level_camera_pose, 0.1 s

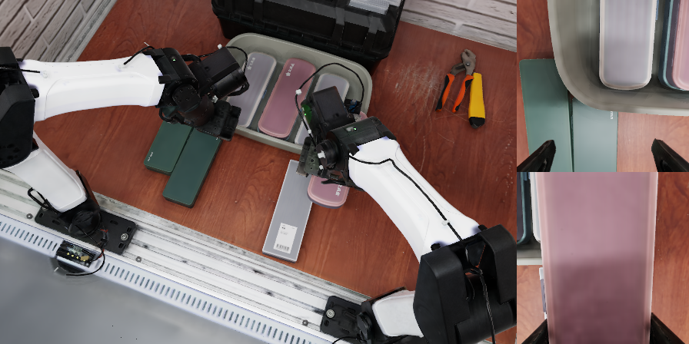R 146 783 359, 10 95 30, 95 -1 -30, 74. L -103 798 473, 8 95 30, 94 3 -34, 86. Camera 898, 0 91 41, 100 0 0
R536696340510595530595499470074 L474700368508595530594503466086

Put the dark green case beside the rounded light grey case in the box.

R536696351511595530595499469062 L470698360509595531595501469087
